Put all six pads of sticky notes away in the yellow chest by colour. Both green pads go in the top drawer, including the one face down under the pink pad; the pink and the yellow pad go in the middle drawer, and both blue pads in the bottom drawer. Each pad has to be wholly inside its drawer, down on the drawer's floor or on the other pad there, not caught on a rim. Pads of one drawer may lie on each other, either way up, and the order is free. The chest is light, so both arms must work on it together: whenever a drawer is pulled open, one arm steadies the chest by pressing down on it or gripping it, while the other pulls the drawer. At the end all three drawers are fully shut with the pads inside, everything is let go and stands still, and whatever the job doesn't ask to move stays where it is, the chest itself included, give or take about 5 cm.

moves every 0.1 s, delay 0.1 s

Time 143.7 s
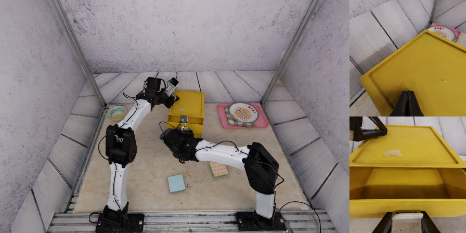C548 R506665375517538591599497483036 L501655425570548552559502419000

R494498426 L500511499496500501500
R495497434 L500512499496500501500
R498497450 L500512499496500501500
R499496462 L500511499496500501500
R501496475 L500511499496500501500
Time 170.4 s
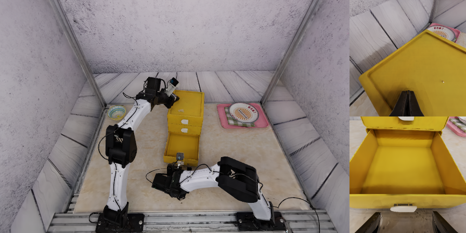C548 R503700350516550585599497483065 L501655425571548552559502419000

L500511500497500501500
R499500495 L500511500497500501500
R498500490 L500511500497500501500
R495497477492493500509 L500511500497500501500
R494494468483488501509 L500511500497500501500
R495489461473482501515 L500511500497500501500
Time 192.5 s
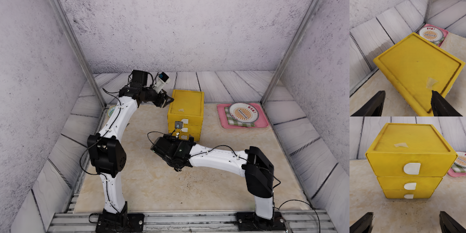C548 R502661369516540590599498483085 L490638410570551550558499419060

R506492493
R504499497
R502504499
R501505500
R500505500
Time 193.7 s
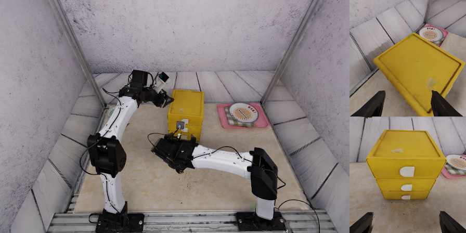C548 R504659367517538591598497482085 L490638410570551550558499419060

R498502500
R498501500
R498501500
hold
hold
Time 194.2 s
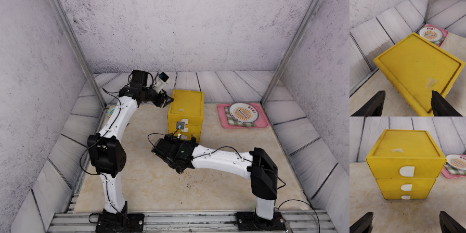C548 R504659367517538591598497482085 L490638410570551550558499419060

hold
hold
hold
hold
hold
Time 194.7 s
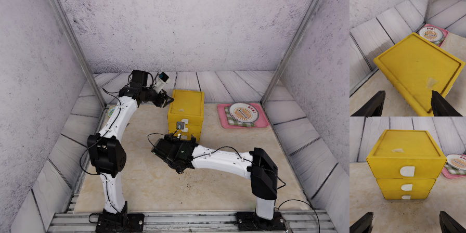C548 R504659367517538591598498482085 L490638410570551550558499419060

hold
hold
hold
hold
hold
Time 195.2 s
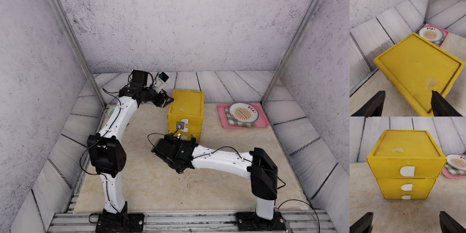C548 R504659367517538591598498482085 L490638410570551550558499419060

done
